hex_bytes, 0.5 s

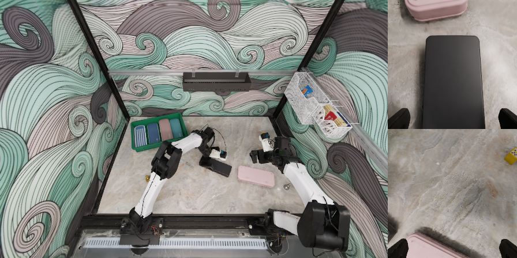R 359 747 456, -12 75 65, 98 1 18, 94. L 124 851 451, 54 79 -28, -44 -2 -90, 93. Camera 895, 0 76 65, 100 1 0

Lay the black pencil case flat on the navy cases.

80080080080080080000378D81F87A800800800013
